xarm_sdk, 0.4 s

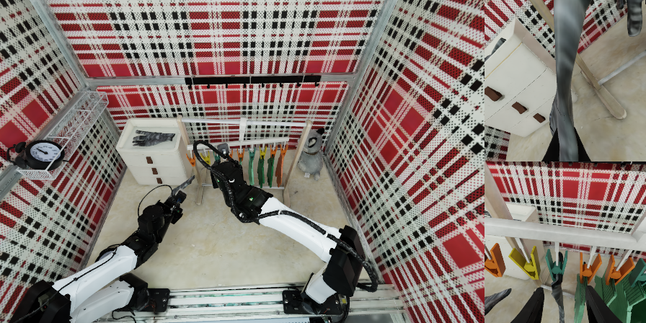R 361 12 337, 93 26 -25, 28 -96 1, 41. L 323 212 170, 96 -9 -26, -23 -78 -59, 5. Camera -122 -62 885, 67 1 -75, 1 -100 0
right.set_servo_cartesian([360.7, 12.4, 336.9, 177.3, -75.5, 18.7])
right.set_gripper_position(387)
left.set_servo_cartesian([323.0, 211.8, 170.0, -113.9, -50.1, -76.7])
left.set_gripper_position(46)

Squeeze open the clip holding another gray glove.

right.set_servo_cartesian([357.6, 19.3, 336.7, 179.3, -75.8, 18.9])
right.set_gripper_position(401)
left.set_servo_cartesian([333.9, 251.3, 218.3, -112.7, -44.7, -77.9])
left.set_gripper_position(0)
